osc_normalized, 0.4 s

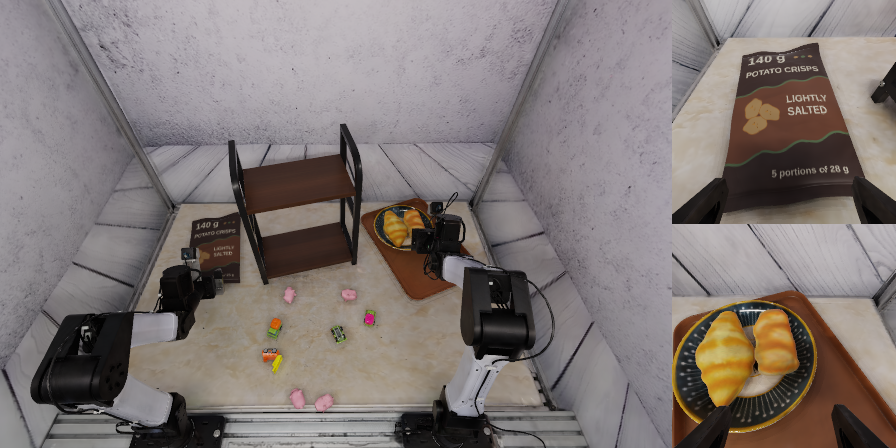R 504 -340 121, 85 -3 -53, -3 -100 2, 71. L 389 333 86, 87 11 -48, 11 -99 -4, 87. Camera -130 -59 886, 66 0 -75, -1 -100 -1

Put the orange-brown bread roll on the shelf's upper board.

[0.179, 0.010, -0.038, 0.006, 0.082, 0.082, -0.59, 0.000, 0.000, 0.000, 0.000, 0.000, 0.000, -1.00]
